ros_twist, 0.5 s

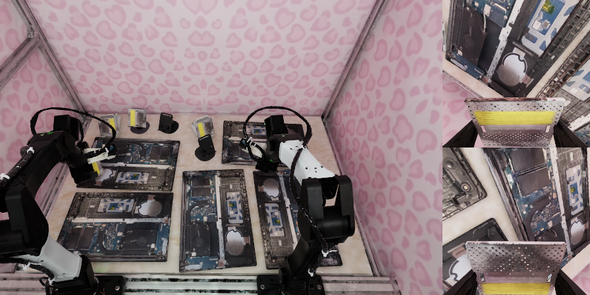R 408 -265 114, 43 1 -90, 83 -39 39, 78. L 354 367 133, 30 10 -95, -85 -43 -32, 78. Camera -139 -80 882, 62 -2 -79, -1 -100 2

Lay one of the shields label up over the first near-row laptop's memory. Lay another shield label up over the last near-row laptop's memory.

right_twist: {linear: {x: -0.029, y: -0.074, z: -0.022}, angular: {x: -0.12, y: 0.23, z: 0.20}}
right_gripper: {position: 0.067}
left_twist: {linear: {x: -0.111, y: 0.017, z: -0.032}, angular: {x: 0.06, y: 0.19, z: -0.24}}
left_gripper: {position: 0.067}
